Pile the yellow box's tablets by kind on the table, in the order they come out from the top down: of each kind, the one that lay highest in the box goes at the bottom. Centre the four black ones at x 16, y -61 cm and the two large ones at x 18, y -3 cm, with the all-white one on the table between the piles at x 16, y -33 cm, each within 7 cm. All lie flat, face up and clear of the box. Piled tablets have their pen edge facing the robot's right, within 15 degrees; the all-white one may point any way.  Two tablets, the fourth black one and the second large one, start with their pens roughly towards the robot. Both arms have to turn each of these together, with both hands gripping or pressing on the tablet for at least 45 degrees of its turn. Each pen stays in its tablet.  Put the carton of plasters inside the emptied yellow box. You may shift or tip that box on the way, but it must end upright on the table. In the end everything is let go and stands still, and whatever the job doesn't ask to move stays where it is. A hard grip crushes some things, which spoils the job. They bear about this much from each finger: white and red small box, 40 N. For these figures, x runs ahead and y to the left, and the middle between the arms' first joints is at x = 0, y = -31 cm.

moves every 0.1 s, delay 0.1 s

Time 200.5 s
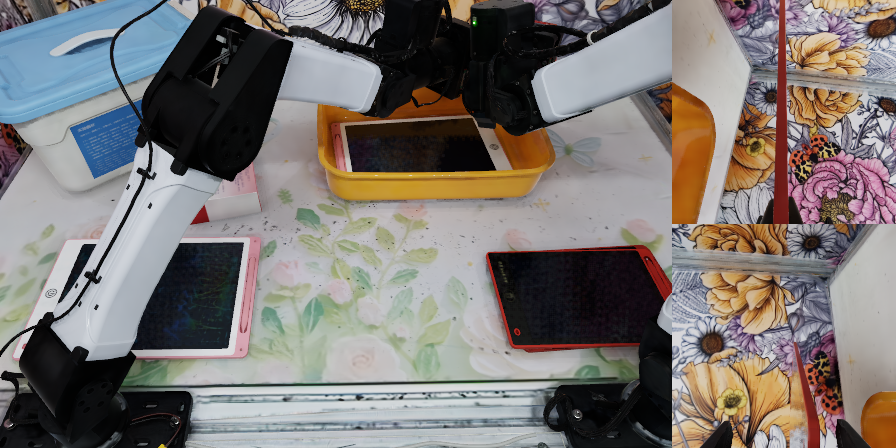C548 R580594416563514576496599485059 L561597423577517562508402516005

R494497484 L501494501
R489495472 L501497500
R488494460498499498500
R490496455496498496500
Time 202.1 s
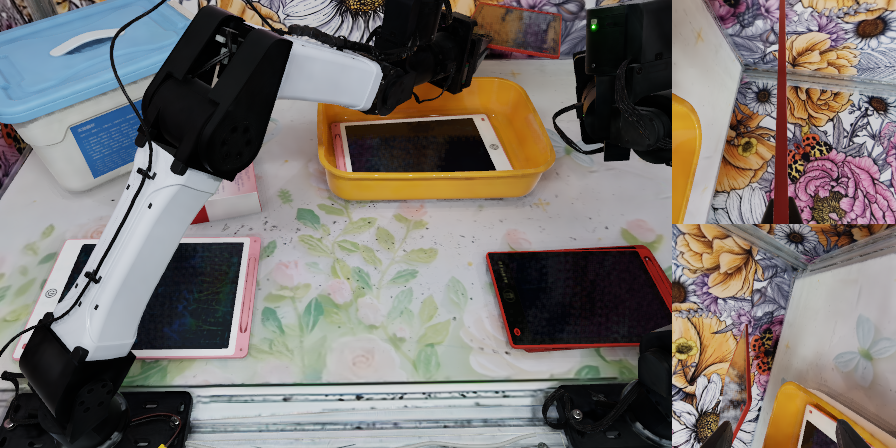C548 R591590386537538585531581450059 L561597422578515561507402516005

R511526473472478485500 L483499462499516501497
R510524473473477485500 L480482459502518499497
R509520474474477486500 L480465459505519496497
R508513475476476487500 L481460459507520494497
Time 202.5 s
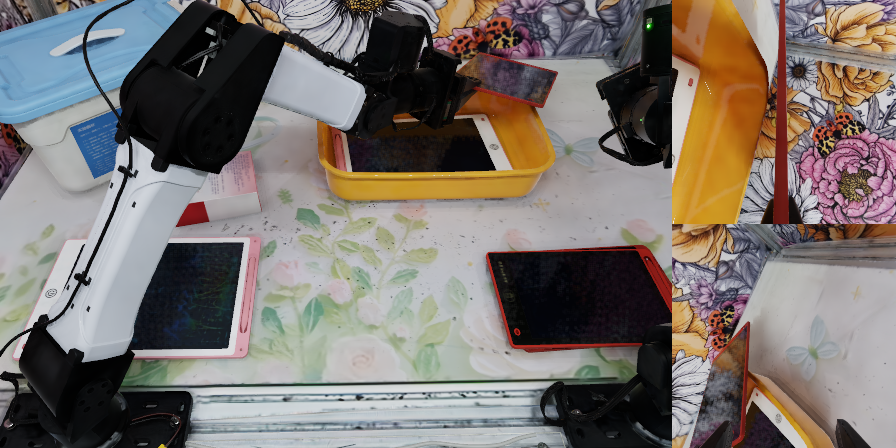C548 R597596377530554579548563439059 L556606410585525547515404524005

R507509476478476487500 L482465456507521495497
R508509476478475488500 L482475453506522496497
R508515474479474488500 L481483452504522498497
R509518473479473489500 L481486451504522498497
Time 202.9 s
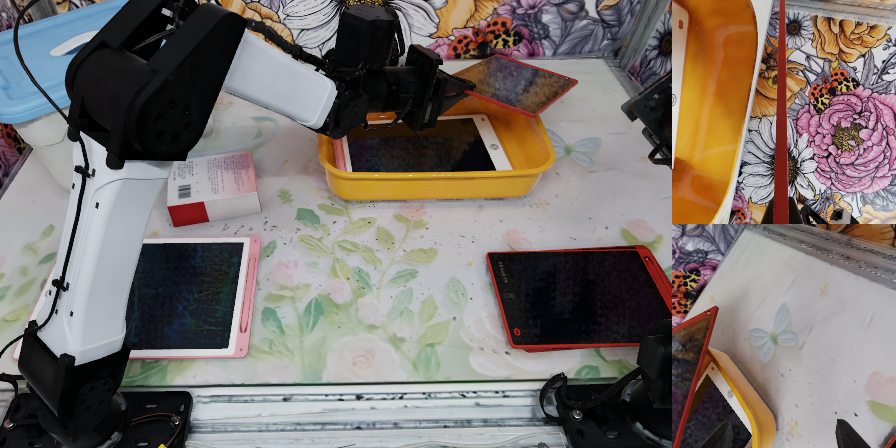C548 R603597370523567571564544437059 L550602398593522531516403521005

R509522472481472490500 L482485451503522498497
R508521472482471491500 L484484451504522498497
R508520473484470491500 L490484453503522500497
R507520474484469492500 L495486454503521502497
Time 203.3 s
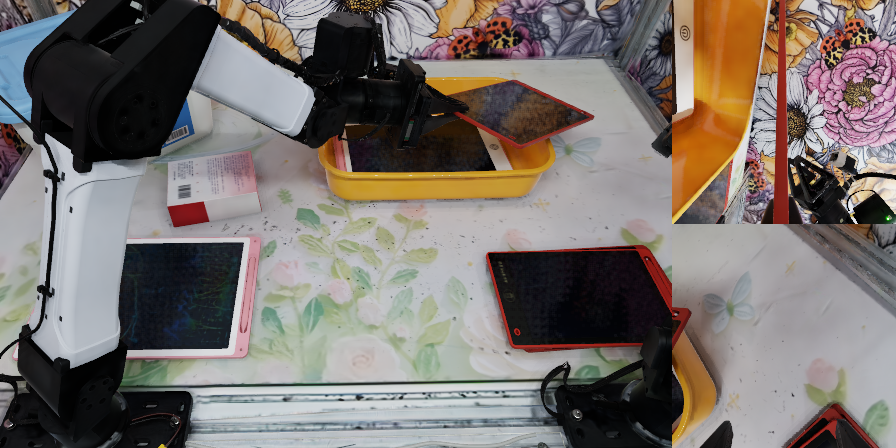C548 R610604360517578560578527443059 L547601385597521512519403518005

R507520476484469492500 L499491455501520504497
R508521476484469493500 L502497454499520506497
R509521476485469493500 L504499452498521507497
R510520475485469493500 L506497451498521507497
